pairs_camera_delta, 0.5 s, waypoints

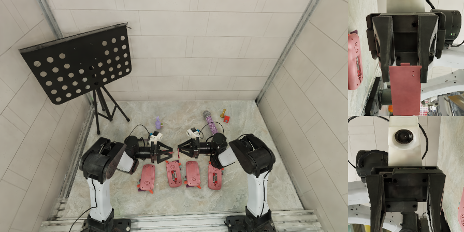R 31 157 860, -100 1 -4, -3 64 77, 24. L -20 174 840, 100 1 3, 3 -64 -77, 53. Camera 902, 3 -63 -78

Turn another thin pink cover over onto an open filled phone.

R: position x=+0 y=+0 z=+0 rotation rx=-0.1 ry=+0.0 rz=+0.0 grip=-10 | L: position x=+32 y=+4 z=+0 rotation rx=-0.5 ry=-0.6 rz=-0.2 grip=-1
